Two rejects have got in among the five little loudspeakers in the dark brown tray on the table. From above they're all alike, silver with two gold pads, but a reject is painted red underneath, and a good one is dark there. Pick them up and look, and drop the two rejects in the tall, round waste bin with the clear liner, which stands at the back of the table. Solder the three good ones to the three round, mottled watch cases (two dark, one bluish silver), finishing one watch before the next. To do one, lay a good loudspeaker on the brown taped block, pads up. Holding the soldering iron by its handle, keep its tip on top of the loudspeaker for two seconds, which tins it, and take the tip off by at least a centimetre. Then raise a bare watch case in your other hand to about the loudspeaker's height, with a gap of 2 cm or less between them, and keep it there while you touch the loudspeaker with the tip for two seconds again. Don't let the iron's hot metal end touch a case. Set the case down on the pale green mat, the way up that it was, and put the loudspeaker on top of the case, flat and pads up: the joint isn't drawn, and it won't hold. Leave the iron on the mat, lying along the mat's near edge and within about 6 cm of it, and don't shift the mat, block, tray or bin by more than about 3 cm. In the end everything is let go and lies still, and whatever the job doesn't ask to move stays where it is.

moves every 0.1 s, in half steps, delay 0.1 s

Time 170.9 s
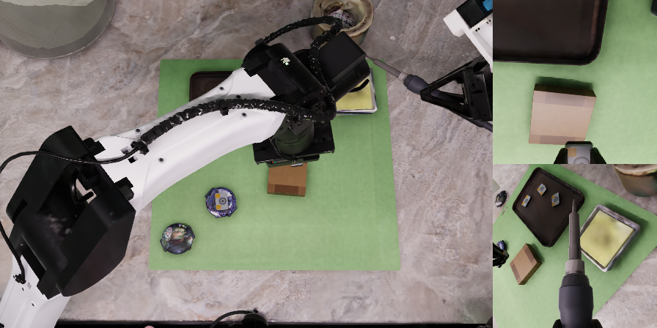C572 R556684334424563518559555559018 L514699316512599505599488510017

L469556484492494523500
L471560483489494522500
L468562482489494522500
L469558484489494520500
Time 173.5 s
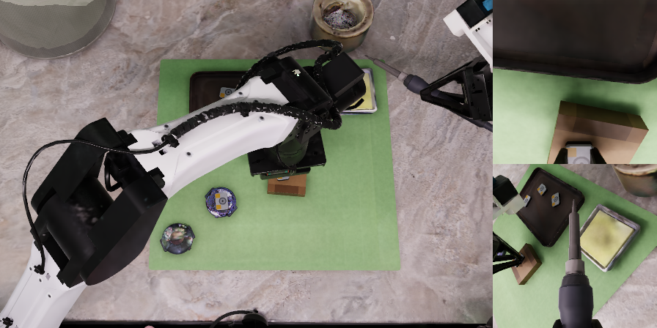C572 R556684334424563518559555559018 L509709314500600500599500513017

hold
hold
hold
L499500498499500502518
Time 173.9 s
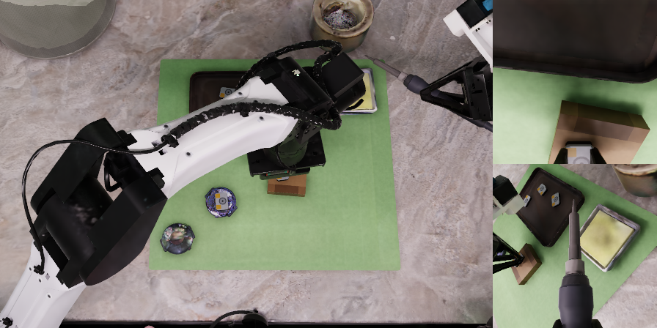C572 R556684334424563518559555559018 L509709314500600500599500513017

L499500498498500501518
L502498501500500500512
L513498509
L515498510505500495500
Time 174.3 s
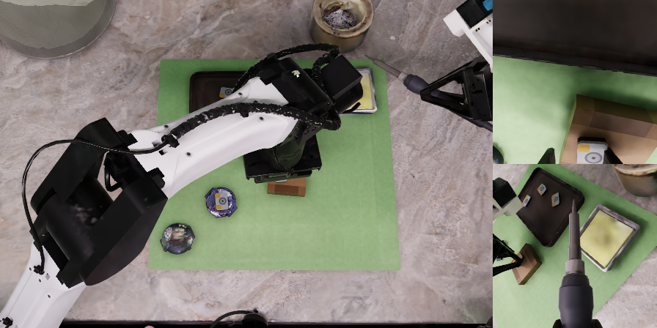C572 R556684334424563518559555559018 L507710313496600498599504513034

L515496510505500495500
L518484512506500492500
L520470513509500487500
L521450515512500484500
L523430517516500481500
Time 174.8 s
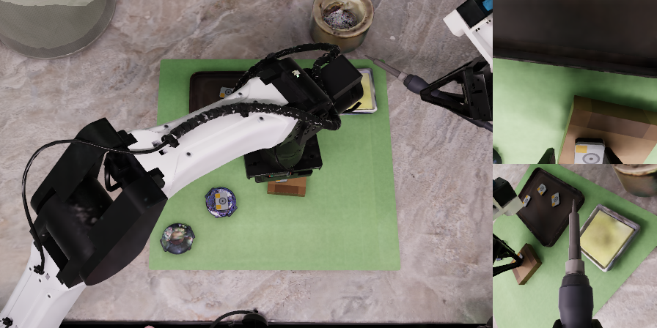C572 R556684334424563518559555559018 L507710313497600498599503513034

R497502495503500495490 L501422504512492484500
R491502488504498493490 L478420489511484487500
R484506477507494486490 L450444470506476492534
R477506469511490480490 L433468460503472495534
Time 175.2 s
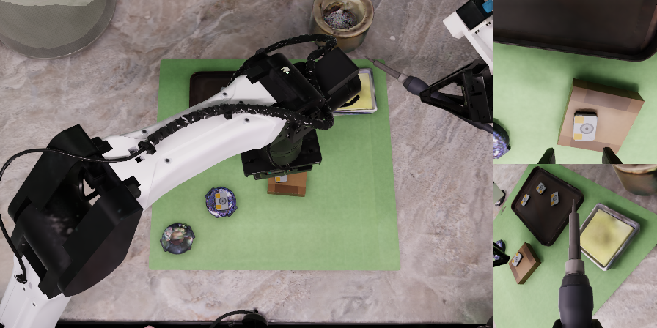C572 R556685333425564518560554560018 L506702312502600502599498517042

R473508468513488478490 L436486461501472498518
R472512464514488474490 L439490465503472495500
R472516464515488471490 L440490470505472495500
R471518462516488469490 L438488471504472493500
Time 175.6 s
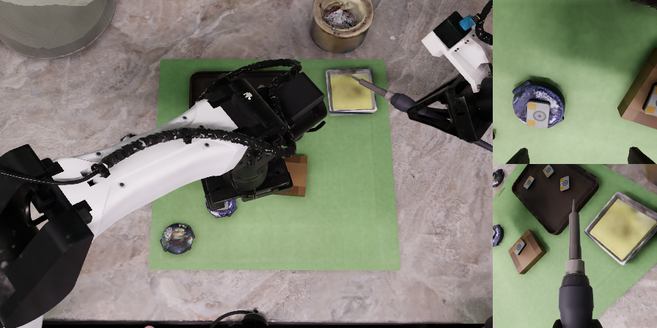C572 R551685326430569517560544567018 L494702303498600499596502528067

R469518461518486466490 L439486473506470492500
R468520459521486463490 L438490471505470495500
R478518471518490468490 L453490478505474495500
R477518469520490468490 L456492481505476495500
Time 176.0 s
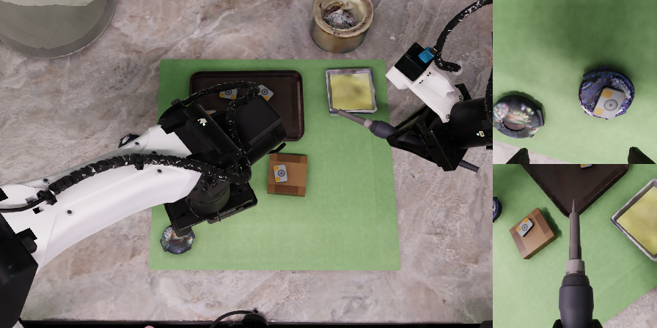C572 R544687317439578516557530576018 L482702296497600499591503540067

R478518473520490466490 L458492484505478495500
R481518476517492471490 L463494485505482495500
R485514481517494473490 L472492489505484495500
R491514490516498475490 L480492493505486495500
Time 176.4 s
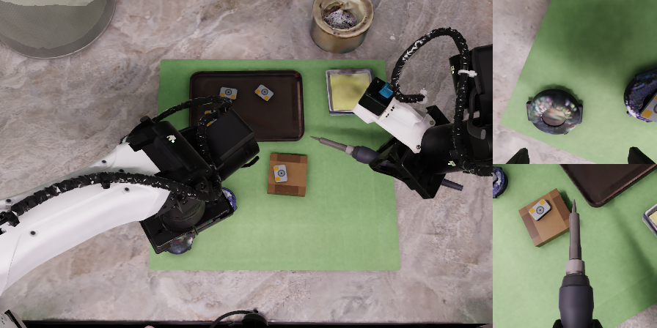C572 R538689310449584517553516583018 L475703292497600499587503548067

R489514489515498477490 L480494495503488495500
R493510496514500482490 L482492496503490495500
R498508499512502484490 L487492499503492495500
R498506501511502487490 L491492498503492495500
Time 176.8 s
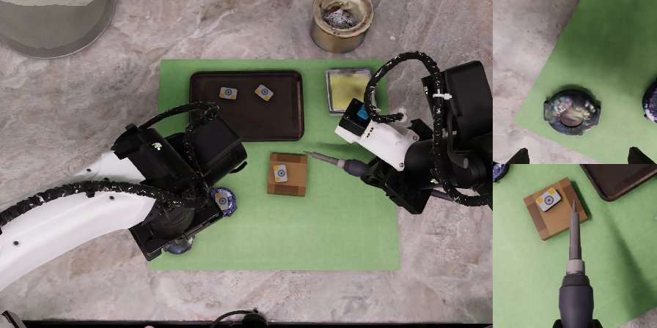C572 R536690306456588519551507586018 L472703290497600498585503552067

R496506499511500487490 L491492498503494495500
R494506500511500489490 L491494498503494497500
R497506503510502491490 L494492500503494495500
R499504504510502491490 L497492503503496495500
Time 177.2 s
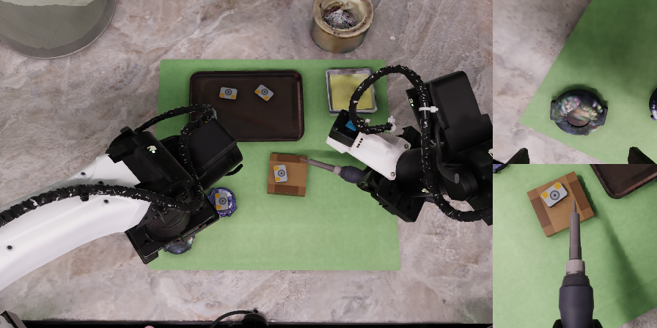C572 R534691304460589520549502587018 L471703290497600498584503553067

R497502505510502491490 L497492503503496495500
R498502507509502494490 L499492502503496495500
R500502508507502496490 L499492502503496495500
R503502510507504496490 L499494502
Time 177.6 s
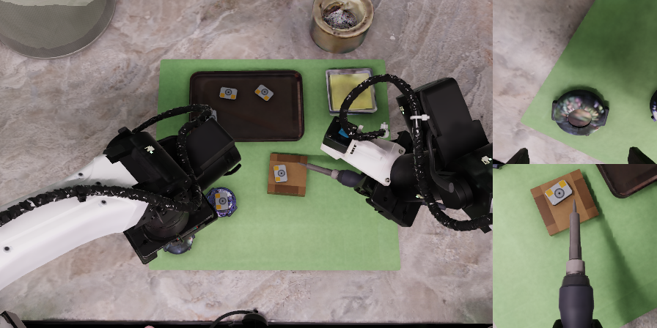C572 R534691303462590521548500588018 L471702290498600499584503554067

R503502510508504498490
R503502510508504498490
R501500510506502498490
R499498511506502498490
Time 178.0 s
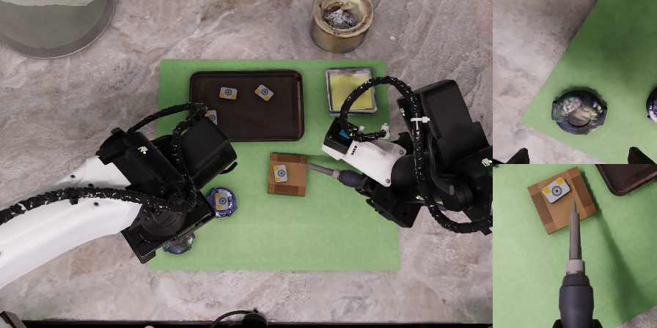C572 R534692303463590522549498587018 L471702290499600500583501555067

R498498509
R499500504
hold
hold
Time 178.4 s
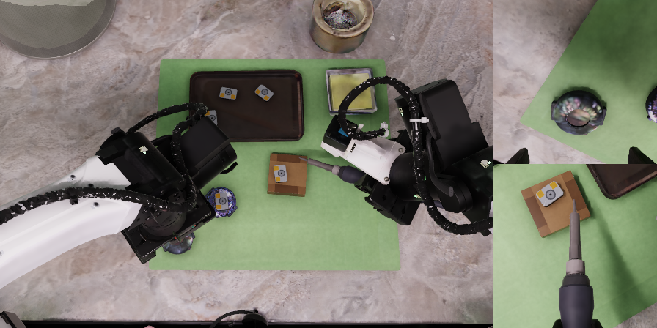C572 R534692305463590525549496587018 L471702290499600500583501555067

hold
hold
R488504493 L500508500
R475508490 L500516500
R468514488498500501490 L502530499
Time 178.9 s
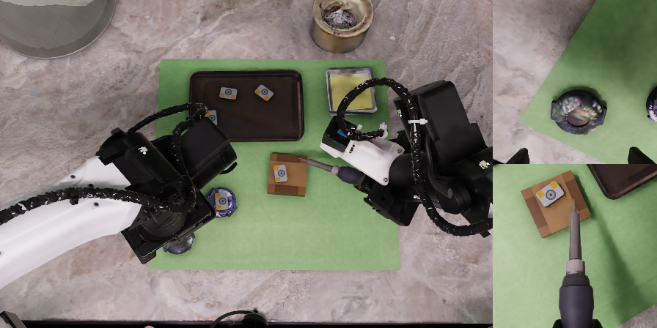C572 R533692304464590525549496587018 L471702290499600500583501555067

R473516491496502499490 L502536501
R480520495496504499490 L503540503
R487518499495504497490 L505532503
R494518500495504497490 L505528505
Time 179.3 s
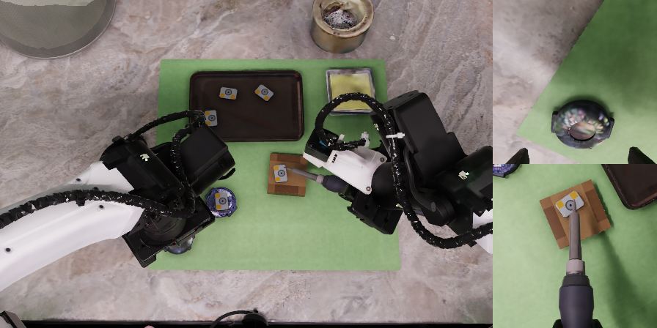C572 R528694302463590523548497588018 L470707290499600500583501555067

R496518501495504497490 L505524505
R498518501495502497490 L502526501
R498520499493502496490 L502528499
R499520496493500496490 L502526499
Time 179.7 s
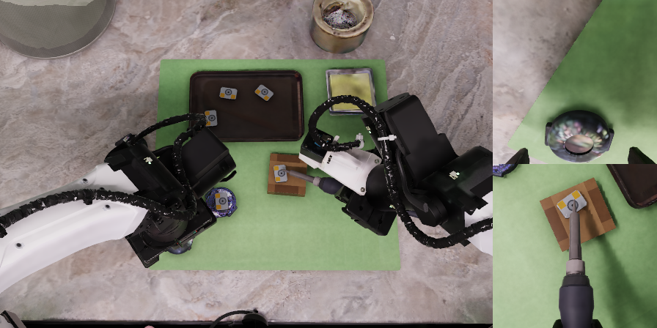C572 R528695302464591522549498587018 L471709290500600500583500555067

R501522496493500496490 L502524501
R501516498495500497490 L502518501
R500512500 L500512500
R500508500 L499510498
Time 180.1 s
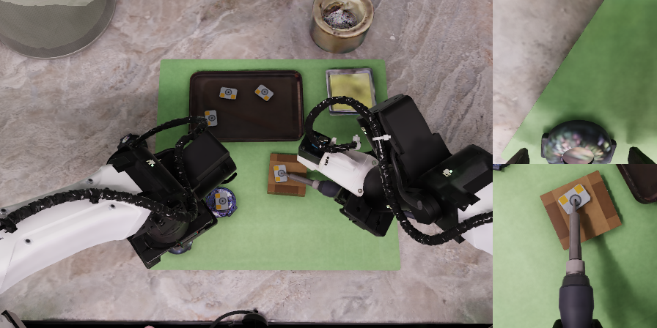C572 R528697301465592520549499587018 L471711290500600501583500556067

R500508500 L499510498
R500508500 L499510498
R500508500 L499508498
R500506500 L499508498
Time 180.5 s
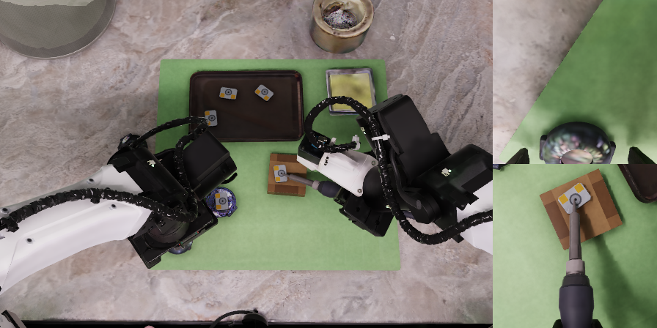C572 R527698302465592520549499587018 L471712290500600500583500556067

R501504498 L499504498
R503504495
R503504495
R503504495
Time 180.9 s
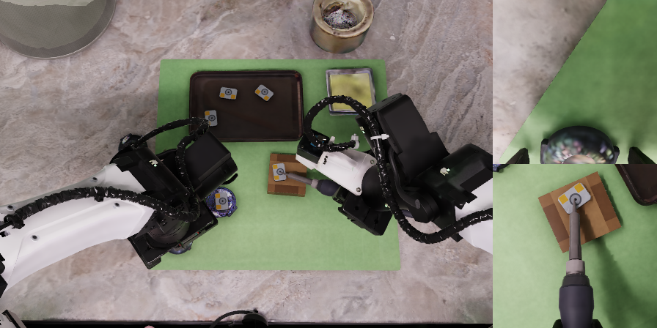C572 R527698302465591520549499587018 L471713290499600500583501556067

R503504495
R503504495
R501502498
R500500500499500498490
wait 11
